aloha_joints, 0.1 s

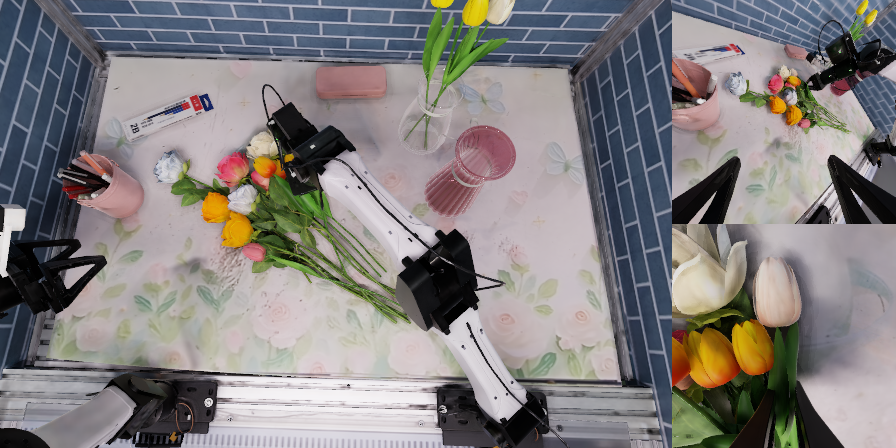R joints 40 151 139 -62 5 17, 444 48 25, 25 10 -96, 37 -93 0, 17. L joints 52 82 63 -81 56 67, 236 380 196, 59 -59 -54, -35 -80 49, 92. Camera 146 -9 747, 26 0 -96, 3 -100 1
[0.906, 1.438, 1.097, -1.417, 0.985, 1.168, 1.00, 0.703, 2.637, 2.429, -1.085, 0.092, 0.294, 0.18]

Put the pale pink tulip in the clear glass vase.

[0.906, 1.438, 1.097, -1.417, 0.985, 1.168, 1.00, 0.703, 2.637, 2.429, -1.085, 0.092, 0.294, 0.00]
